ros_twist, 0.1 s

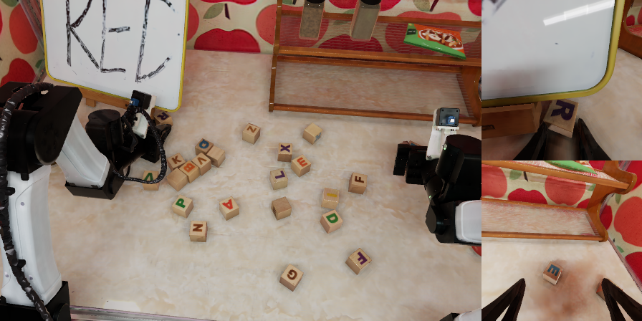R 390 -340 88, 90 -18 -39, -13 -98 16, 95. L 468 228 12, 86 -35 -36, -37 -93 1, 33. Camera -119 4 712, 58 4 -81, 7 -100 1

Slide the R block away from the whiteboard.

right_twist: {linear: {x: 0.000, y: 0.000, z: 0.000}, angular: {x: 0.00, y: 0.00, z: 0.00}}
right_gripper: {position: 0.095}
left_twist: {linear: {x: -0.073, y: 0.052, z: 0.000}, angular: {x: -0.02, y: 0.01, z: -0.13}}
left_gripper: {position: 0.027}
